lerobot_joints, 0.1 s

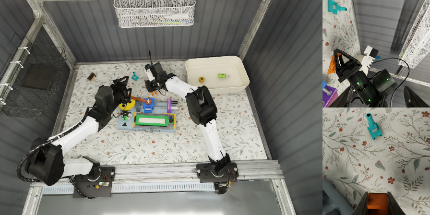R joints 32 130 103 -23 -8 7, 485 31 77, 46 46 -76, 51 -83 -20, 28. L joints -27 73 41 20 -3 -99, 378 121 239, 89 -40 -21, 25 5 97, 70. Camera -182 -48 959, 50 1 -86, -3 -100 -3
{"right_j1.pos": 32.1, "right_j2.pos": 129.8, "right_j3.pos": 102.6, "right_j4.pos": -22.6, "right_j5.pos": -8.2, "right_j6.pos": 7.4, "right_grip.pos": 30, "left_j1.pos": -27.1, "left_j2.pos": 72.8, "left_j3.pos": 41.3, "left_j4.pos": 19.6, "left_j5.pos": -3.0, "left_j6.pos": -99.0, "left_grip.pos": 75}

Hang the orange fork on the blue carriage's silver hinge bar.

{"right_j1.pos": 34.7, "right_j2.pos": 122.3, "right_j3.pos": 96.6, "right_j4.pos": -12.7, "right_j5.pos": 2.9, "right_j6.pos": 31.4, "right_grip.pos": 0, "left_j1.pos": -27.0, "left_j2.pos": 72.7, "left_j3.pos": 41.2, "left_j4.pos": 20.1, "left_j5.pos": -2.8, "left_j6.pos": -99.2, "left_grip.pos": 76}
